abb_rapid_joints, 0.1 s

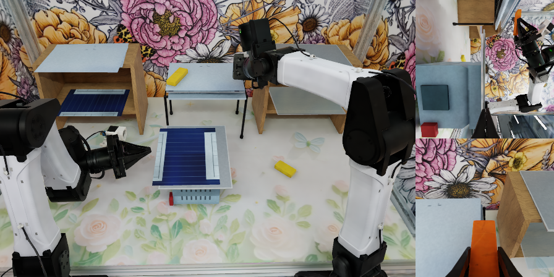R joints 25 106 93 -18 25 14, 510 -135 270, 88 -4 -47, -4 -100 0, 28. L joints 1 110 23 89 75 -92, 306 149 136, 28 -96 0, 0 0 100, 0. Camera -246 11 664, 75 -3 -66, -3 -100 2
T_ROB_R: MoveAbsJ [25.4,105.8,92.8,-18.1,24.7,14.1], vmax, fine, tool0;
T_ROB_R: g_MoveTo 28.3;
T_ROB_L: MoveAbsJ [1.4,110.5,23.5,88.5,75.4,-91.7], vmax, fine, tool0;
T_ROB_L: g_MoveTo 0.0;

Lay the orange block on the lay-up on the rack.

T_ROB_R: MoveAbsJ [26.6,111.1,100.5,-21.9,23.7,14.1], vmax, fine, tool0;
T_ROB_R: g_MoveTo 15.3;
T_ROB_L: MoveAbsJ [0.5,110.3,23.5,88.4,74.5,-91.7], vmax, fine, tool0;
